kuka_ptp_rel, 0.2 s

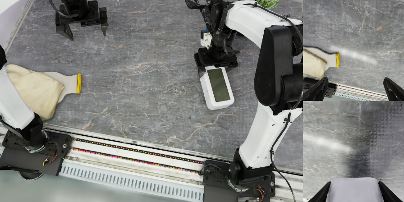R joints 19 112 81 -67 -1 -2, 311 -194 56, -13 -3 -99, 34 -94 -2, 75. L joints -18 102 94 -82 0 -38, 311 199 165, -1 -1 -100, 33 -94 0, 90. Camera -104 -73 710, 39 8 -92, 18 -98 -1

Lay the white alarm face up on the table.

R: PTP_REL {A1 0.06, A2 6.88, A3 4.69, A4 -1.99, A5 0.08, A6 -0.21}
R: GRIP(32.9)
L: GRIP(90.8)
